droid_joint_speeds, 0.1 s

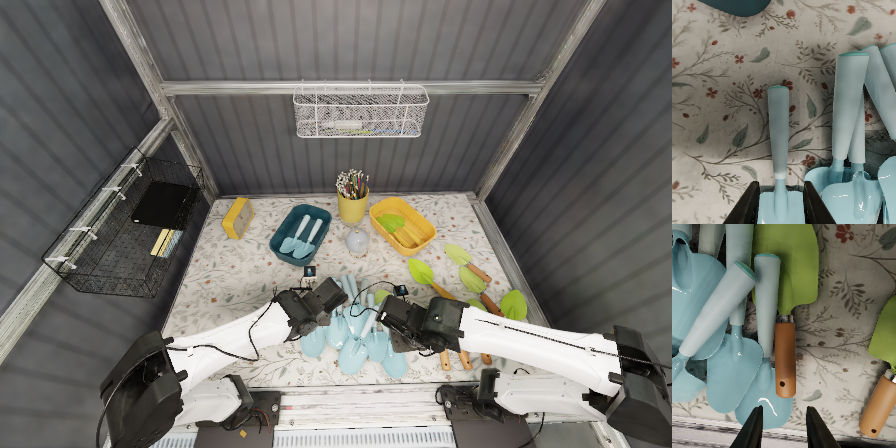R joints 60 76 51 -57 12 53, 141 -115 92, 23 3 -97, 13 -99 0, 34. L joints -51 79 47 -41 -22 -49, 224 127 82, 46 1 -89, 1 -100 -1, 33. Camera -49 60 799, 63 -1 -78, -2 -100 -1

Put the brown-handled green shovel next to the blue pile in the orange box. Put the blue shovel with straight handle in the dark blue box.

[-0.05, 0.05, -0.06, 0.11, -0.03, -0.06, 0.64, 0.06, 0.06, -0.03, 0.10, 0.04, 0.06, 0.63]
